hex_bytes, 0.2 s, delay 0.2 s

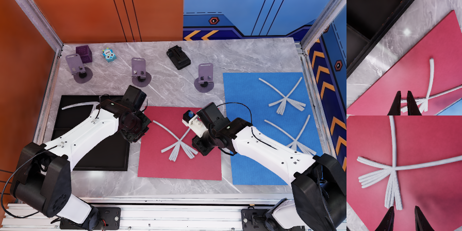R 69 803 238, -37 92 13, 69 17 70, 29. L -130 800 281, 21 97 11, 69 -22 69, 10. Camera 863, -2 92 40, 100 2 0

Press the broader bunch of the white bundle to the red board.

7D083C80487486D7EFCCC6C184B84678C7AD912E71
